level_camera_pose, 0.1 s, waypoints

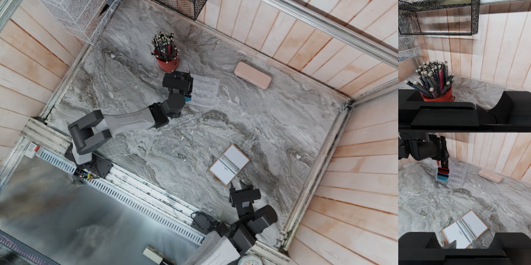R 140 1047 -57, -17 49 85, 98 1 18, 31. L -66 1047 374, 16 13 98, 99 3 -17, 51. Camera 1182, 0 99 13, 100 0 0
R535762236483549585598501518031 L484762343516513598599503483051

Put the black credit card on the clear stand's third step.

R535762236483549586598501519030 L484760343516512598599502483046
